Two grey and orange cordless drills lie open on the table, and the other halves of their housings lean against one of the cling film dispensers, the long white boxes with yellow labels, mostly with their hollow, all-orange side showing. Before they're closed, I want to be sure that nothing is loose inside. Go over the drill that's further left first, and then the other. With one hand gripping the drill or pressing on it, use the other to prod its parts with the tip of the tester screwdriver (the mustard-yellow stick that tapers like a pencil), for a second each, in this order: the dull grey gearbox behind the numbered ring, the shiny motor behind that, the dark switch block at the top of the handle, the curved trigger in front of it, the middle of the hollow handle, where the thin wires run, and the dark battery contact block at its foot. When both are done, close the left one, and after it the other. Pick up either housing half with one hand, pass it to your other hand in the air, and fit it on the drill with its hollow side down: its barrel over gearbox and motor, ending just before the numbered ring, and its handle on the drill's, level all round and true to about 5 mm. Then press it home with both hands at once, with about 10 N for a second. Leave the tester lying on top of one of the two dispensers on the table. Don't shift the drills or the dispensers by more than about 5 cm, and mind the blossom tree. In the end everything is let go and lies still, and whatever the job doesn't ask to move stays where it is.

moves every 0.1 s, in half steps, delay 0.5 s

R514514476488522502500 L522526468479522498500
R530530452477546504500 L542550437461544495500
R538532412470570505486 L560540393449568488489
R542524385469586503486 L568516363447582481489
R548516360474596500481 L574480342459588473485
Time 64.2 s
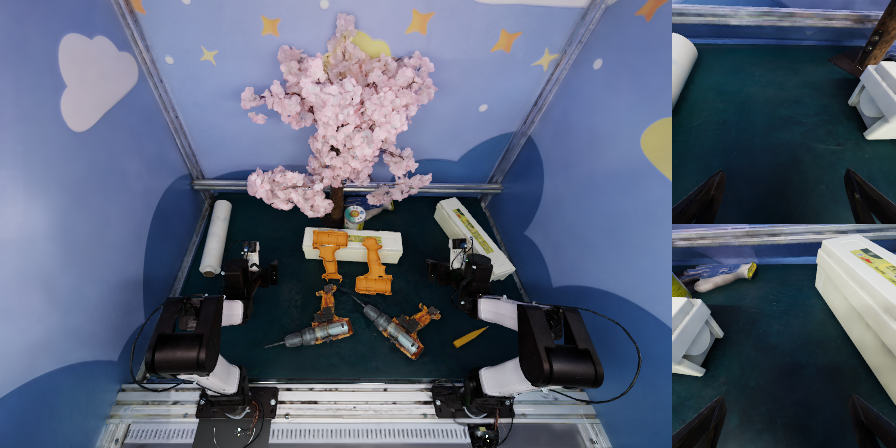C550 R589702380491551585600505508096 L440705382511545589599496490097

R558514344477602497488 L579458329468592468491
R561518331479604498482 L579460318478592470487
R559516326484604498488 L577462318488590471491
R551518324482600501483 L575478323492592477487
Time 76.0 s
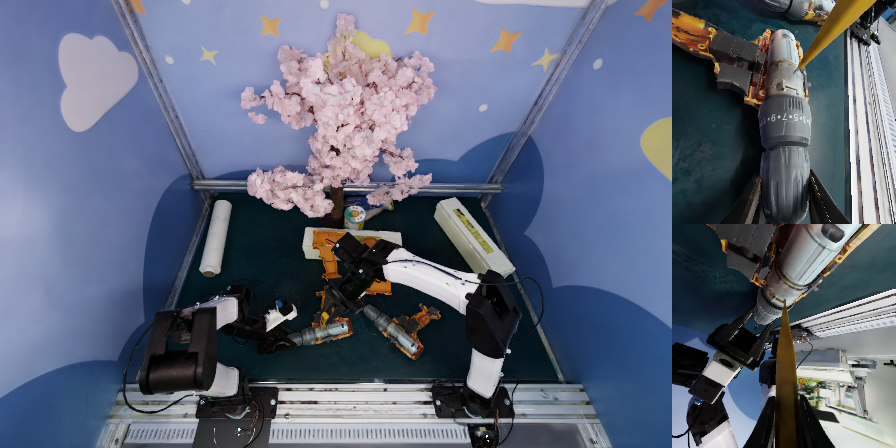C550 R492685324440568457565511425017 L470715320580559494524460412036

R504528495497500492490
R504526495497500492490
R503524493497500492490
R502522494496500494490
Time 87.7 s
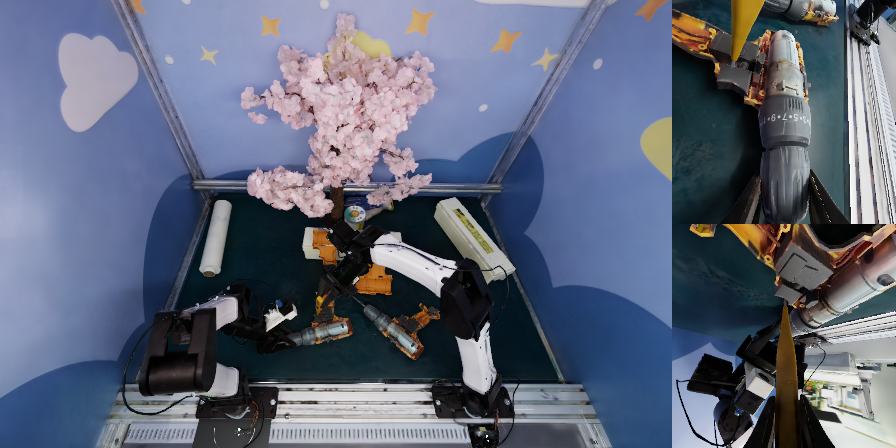C550 R489688336440568457565510425017 L470715320580560494524459412036

R509524495497500492490
R509526495497500490490
R510528496497500490490
R510530496497500490490
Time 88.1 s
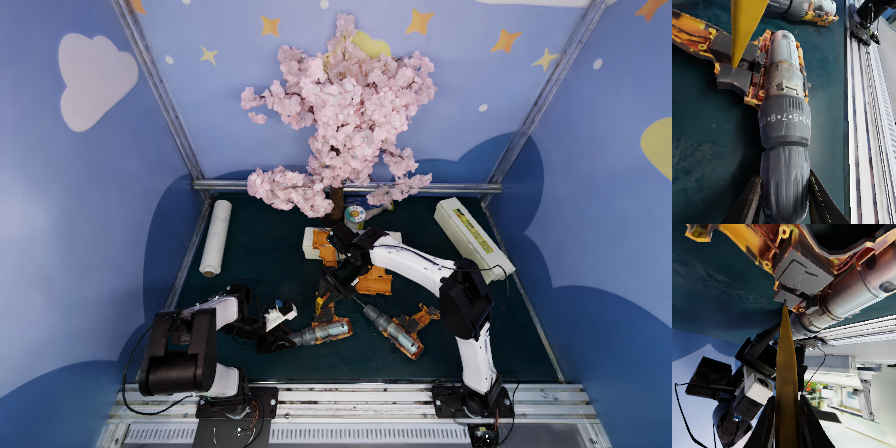C550 R489690336440568457565511425017 L470715320580560494524459412036

R509528495497500490490
R509526495497500492490
R508524497497500492490
R508522497499500493490
R506516496498500495490
R504510495497500497490
R505504493
R505496493498498499490
R504484495499500497490
R503474497499502497490
R512470529502514494490
R517472559509528495490
R527484578511536494490
R535492590512538496490
R533500563510528497490
R527504530506516500490
R516492509506508502490
R509486504506504502490
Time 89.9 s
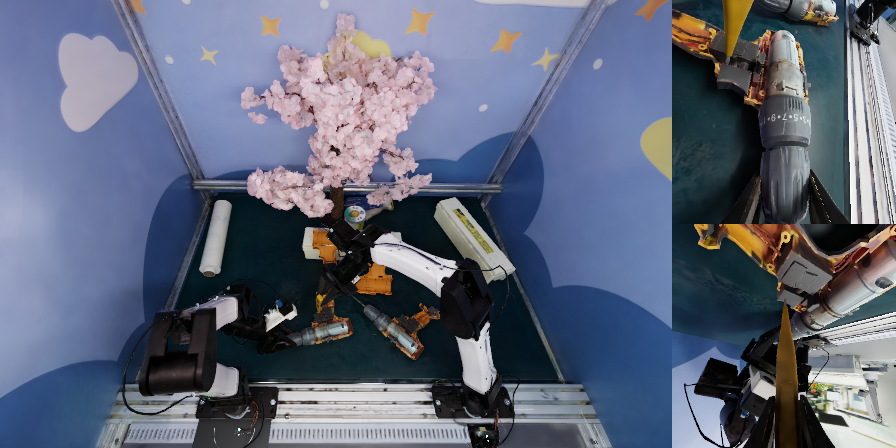C550 R489689339440570461561509421017 L470715320580560494524460412036

R509486504506502500490
R509486504
R509486504
R509486504
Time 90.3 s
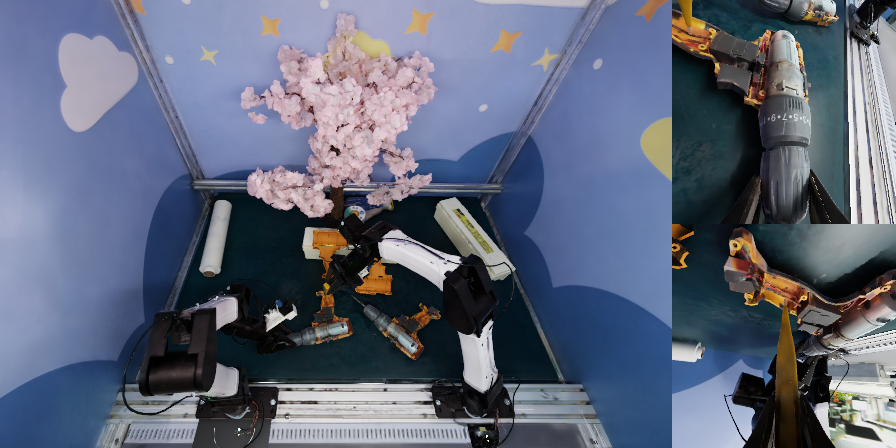C550 R494692348437572470550508414017 L470715320580560494524459412036

R509486504
R506486502
R503486499
R501490498
R499494497
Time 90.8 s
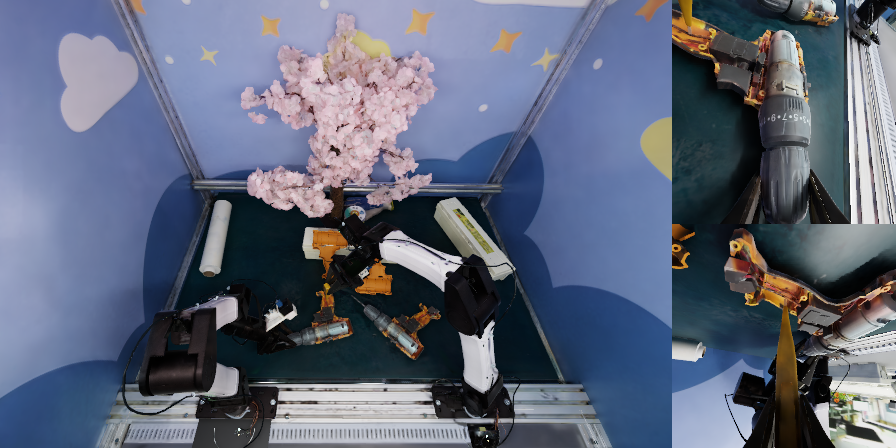C550 R494692348437572471550509414017 L470715320580560494524459412036

hold
hold
hold
R499504502
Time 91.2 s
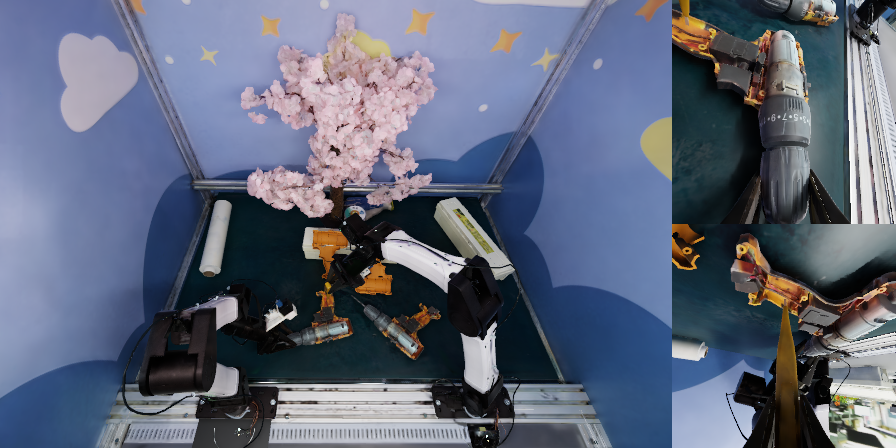C550 R494691348437573473549510414017 L470715320580560494524460412036

R500508504
R500512504
R501516503
R504522501496500499490
R504526500495500496490
R504526501
R504528501495500496490
R504530501496500494490
R504528501496500494490
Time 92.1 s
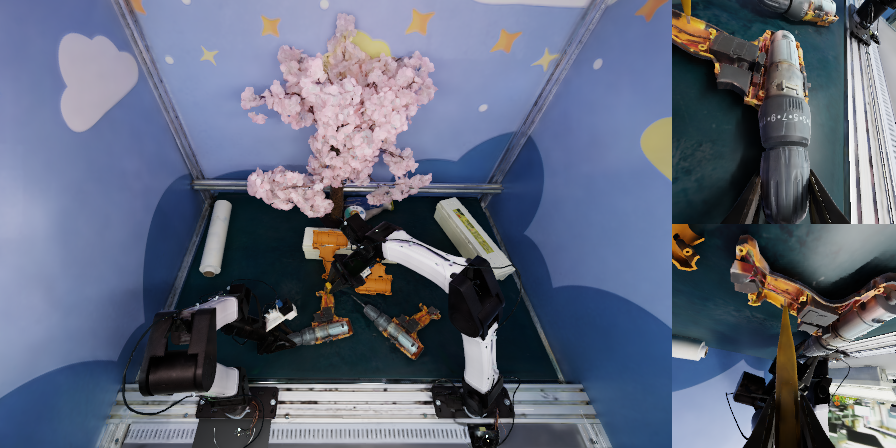C550 R495691348437573473549510414017 L470715320580560494524460412036

R504530501496500494490
R503532503496500494490
R501530503
R500528504
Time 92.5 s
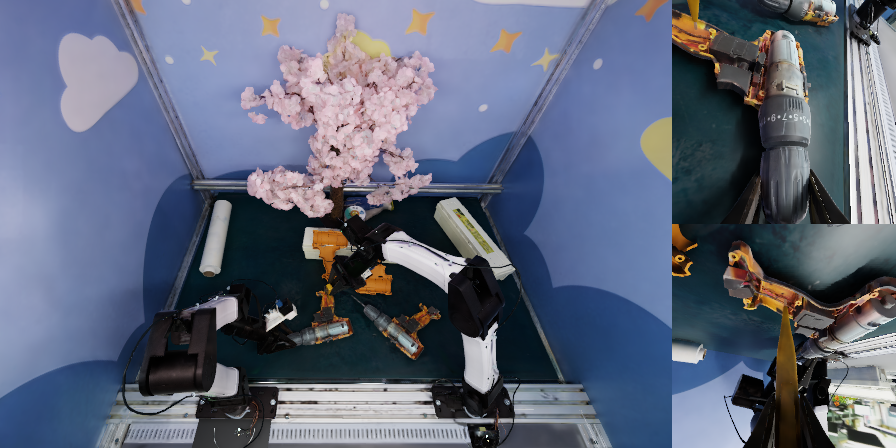C550 R496692347438573472549509413017 L470715320580560494524459412036

R500526504497500497490
R500524504
R499518504498500499490
R496512505
R497506503499500502490
R497498503
R497488501
R500478500
R497462514505498504490
R494446526512498507490
R495454550524498514490
R501478563531498515490
R508502551524500510490
R507514535516500504490
R504516517508500501490
